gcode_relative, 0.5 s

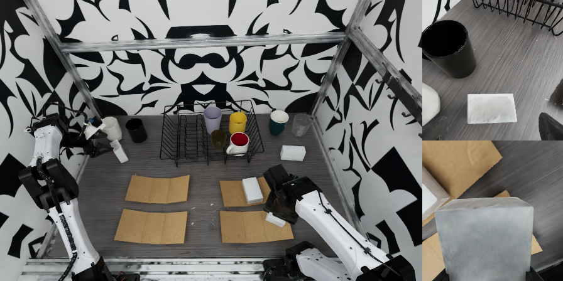R 166 -281 103, 16 -10 -98, -53 -85 0, 57. L 520 366 138, 35 -68 -65, -89 -45 -1, 82. Camera -101 -44 868, 62 -3 -78, -9 -100 -3

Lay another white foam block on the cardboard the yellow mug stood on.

T1 G91 G1 X-12.5 Y56.4 Z-37.6 A0.1 B1.3 C23.3 S52.4
T2 G91 G1 X0.0 Y0.0 Z0.0 A0.0 B0.0 C0.0 S81.9
